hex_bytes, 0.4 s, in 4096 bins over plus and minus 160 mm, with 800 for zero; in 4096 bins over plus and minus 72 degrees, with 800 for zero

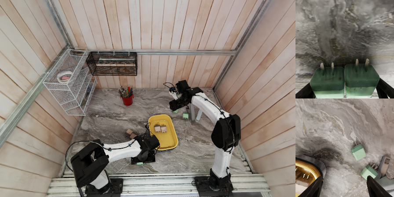R 198 733 536, -18 92 34, 88 -1 48, 73. L -20 859 211, 6 100 -2, 99 -6 9, 92. Camera 880, 0 77 63, 100 0 0

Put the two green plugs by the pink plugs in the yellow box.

7FCA679988638017183B28018048078137FE8038A1
